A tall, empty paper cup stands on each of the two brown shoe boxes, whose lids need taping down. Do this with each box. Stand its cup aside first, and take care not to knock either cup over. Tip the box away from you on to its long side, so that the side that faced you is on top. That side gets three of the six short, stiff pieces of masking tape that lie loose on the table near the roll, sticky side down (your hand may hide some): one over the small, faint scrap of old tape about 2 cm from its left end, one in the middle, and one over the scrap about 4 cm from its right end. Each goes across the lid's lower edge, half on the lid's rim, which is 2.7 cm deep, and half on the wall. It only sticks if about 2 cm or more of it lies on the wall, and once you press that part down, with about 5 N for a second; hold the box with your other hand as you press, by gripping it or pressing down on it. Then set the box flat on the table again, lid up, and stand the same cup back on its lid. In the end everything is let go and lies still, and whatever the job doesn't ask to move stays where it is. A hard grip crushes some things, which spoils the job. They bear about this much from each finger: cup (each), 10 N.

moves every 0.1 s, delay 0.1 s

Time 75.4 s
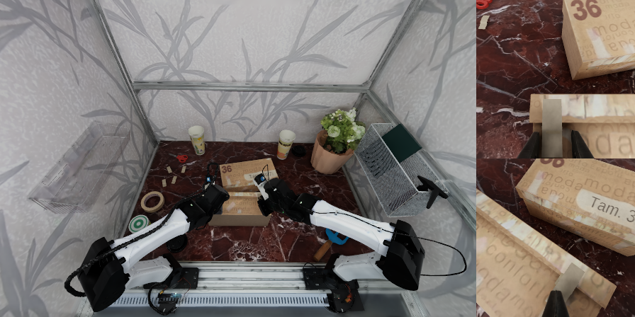C549 R524681355460573555582501557000 L474685354502573568600499499028

R502513501 L498501499
R502512499499502499500
R503513497
R505516496498502497500
R506517496498501497500
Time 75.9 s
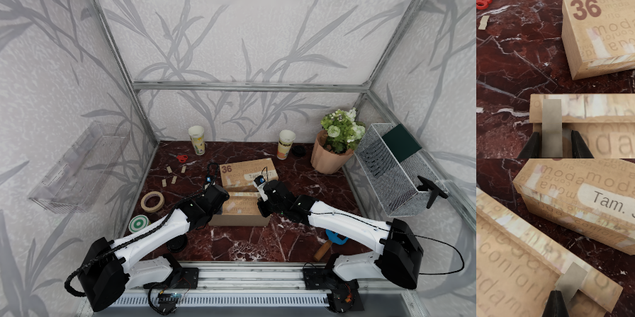C549 R524684354461574555582501557000 L474685354502573568600499498028

R506517496497501497500
R507517495497501496500
R507517495497501496500
R507517495497501496500
R507517495497501496500
R507517495497501496500
R507517495497501496500
R507517495497501496500
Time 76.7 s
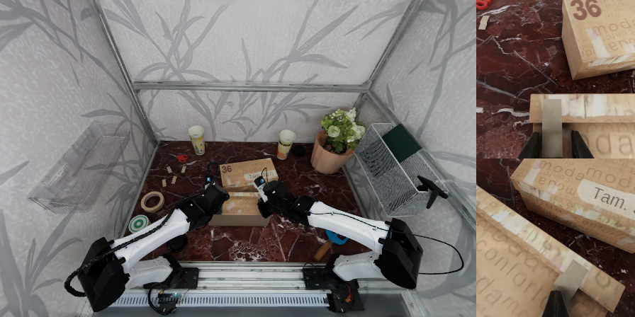C549 R524685354461574555582501557000 L474685354502573568600499498028

R507517494496501496500
R508517494496501496500
R508517493496501495500
R508517493496500495500
R508517493495500495500
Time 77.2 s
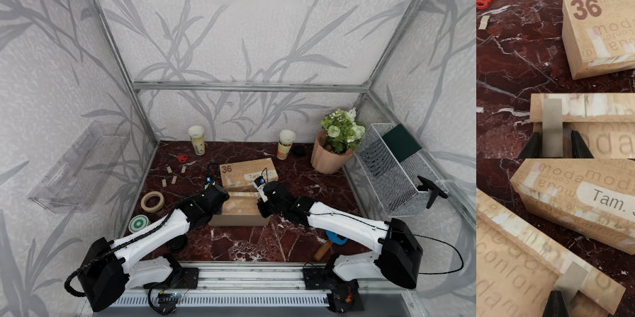C549 R524685355461573556583501556000 L473685354502574568600499498028

R508517493495500495500
R508517493495500495500
R508517493495500495500
R508517493495500495500
R508517493495500495500
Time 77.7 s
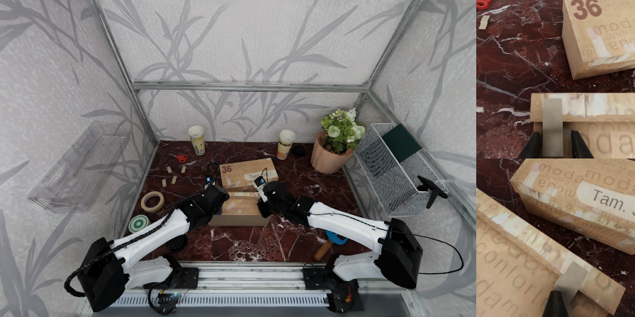C549 R524685355461573556583501556000 L473686354502574568600499498028

R508517493495500495500
R508517493495500495500
R508517493495500495500
R502495499499501500500 L503487507505499497513
R496474505504501504500 L506474514511498494513
